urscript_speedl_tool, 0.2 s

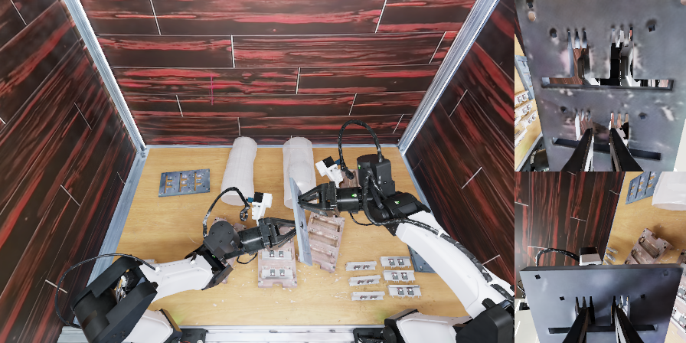R 112 593 380, -94 32 14, 34 91 23, 24. L 95 614 322, 96 -19 21, -13 -96 -24, 13. Camera 890, 0 78 63, 100 1 0

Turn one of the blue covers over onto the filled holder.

speedl(in_tool([0.000, 0.000, 0.000, 0.00, 0.01, -0.01]), a=5) # right
rq_move(255) # right
speedl(in_tool([0.001, 0.002, 0.000, 0.00, 0.00, 0.00]), a=5) # left
rq_move(255) # left
